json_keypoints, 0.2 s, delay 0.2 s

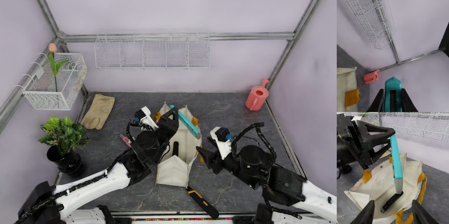R 198 -69 306, 73 63 -27, 65 -76 -2, 53. L 308 33 347, 90 -41 11, -23 -26 94, 24. Camera -115 59 866, 63 -1 -77, -1 -100 0
{"right": {"points": [111.1, -144.2, 338.9, 174.8, -40.9, 306.9, 222.2, -96.6, 305.3]}, "left": {"points": [199.7, 82.8, 334.6, 303.1, 27.5, 368.1, 313.2, 38.8, 326.8]}}

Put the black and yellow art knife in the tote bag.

{"right": {"points": [101.9, -156.5, 332.4, 157.1, -48.0, 293.1, 215.3, -114.4, 291.0]}, "left": {"points": [201.2, 95.7, 348.0, 310.3, 47.8, 365.5, 314.3, 54.4, 347.1]}}
